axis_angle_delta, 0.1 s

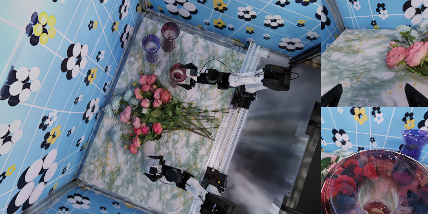R 393 -219 170, 96 21 -17, 21 -98 1, 93. L 381 311 84, 92 15 -35, 14 -99 -6, 93. Camera 405 40 1210, 2 -6 -100, -93 -36 0

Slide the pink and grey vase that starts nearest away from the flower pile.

right position: 0.5 0.0 0.6; rotation: 0.34 -0.81 -0.48 1.1; gripper: 8.5
